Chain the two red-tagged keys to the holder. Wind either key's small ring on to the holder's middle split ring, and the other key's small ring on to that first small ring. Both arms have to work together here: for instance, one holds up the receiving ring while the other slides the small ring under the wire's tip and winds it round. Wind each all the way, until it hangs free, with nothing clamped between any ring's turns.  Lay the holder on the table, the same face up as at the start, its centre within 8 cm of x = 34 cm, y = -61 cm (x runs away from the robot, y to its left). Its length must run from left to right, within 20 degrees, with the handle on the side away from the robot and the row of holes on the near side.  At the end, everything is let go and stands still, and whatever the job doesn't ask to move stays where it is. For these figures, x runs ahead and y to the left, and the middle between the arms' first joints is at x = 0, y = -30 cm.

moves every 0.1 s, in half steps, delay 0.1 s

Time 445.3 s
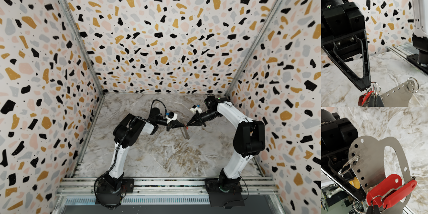C549 R549672366418556485557582494002 L542673364595496470471514405002

R493500478482492490499 L492504488510502501499
R493502475481492491499 L493506486509502502500
R493502478481494494499 L493504486507502501500
R493500478480496498499 L492502488
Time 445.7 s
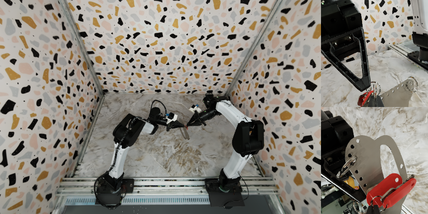C549 R548673366423562483563578496002 L542673364595498470471518406002

R494500479480496501499 L494502489
R494498479480496501499 L494502489
R494498479482498503499 L494500489
R494498479482498503499 L494500489
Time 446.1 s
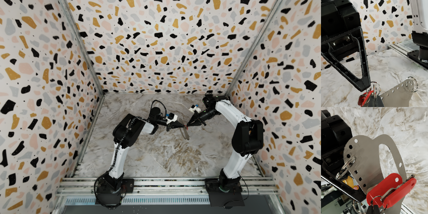C549 R548673366424562483564577495002 L542673364595498469470519406002

R493498481482496503499 L494500489
R493498481482496503499 L494500489
R493500481483496504499 L491502489
R492502482485494502499 L491504486504502501500
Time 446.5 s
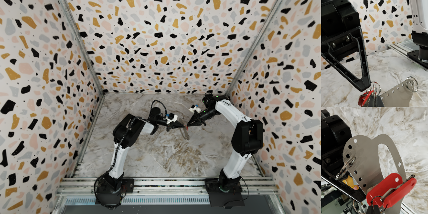C549 R548673366424562482564577495002 L542673364595498469470519406002

R490504484486492504499 L489506485507502501499
R489506485486490504499 L488508484508502499499
R485506481489486504499 L483508480514502499499
R485508478490484502499 L482510478518502497499
